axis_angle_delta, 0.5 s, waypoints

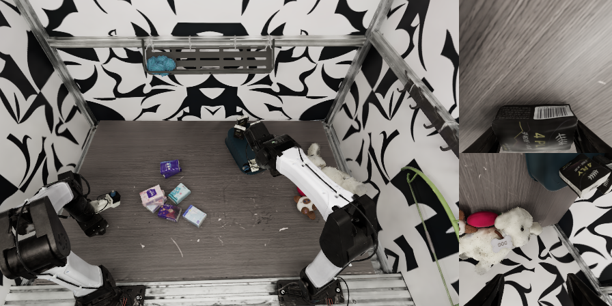R 377 -245 207, 53 -47 -70, 85 28 45, 62. L 234 411 14, -1 -1 -100, -73 -68 1, 69. Camera -117 -31 879, 61 -4 -79, -4 -100 2

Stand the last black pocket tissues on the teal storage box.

right position: 0.0 0.0 -0.1; rotation: -0.43 0.90 0.00 0.1; gripper: 6.2
left position: 0.3 0.1 0.0; rotation: 0.50 -0.86 -0.08 0.9; gripper: 4.7
